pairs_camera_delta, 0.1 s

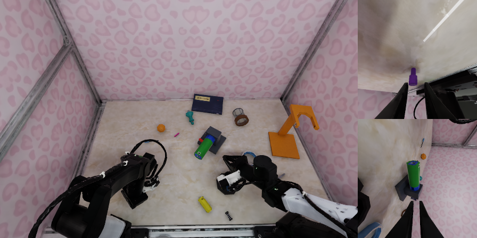R 202 170 820, -59 -31 75, -33 -75 -58, 12. L -195 346 791, -27 78 57, 63 59 -51, 33. Camera 871, 0 -63 -78

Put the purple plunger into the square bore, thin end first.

R: position x=+0 y=+0 z=+0 rotation rx=+0.1 ry=+0.0 rz=+0.0 grip=-1 | L: position x=+0 y=-2 z=+5 rotation rx=+1.4 ry=-0.1 rz=+0.0 grip=-1
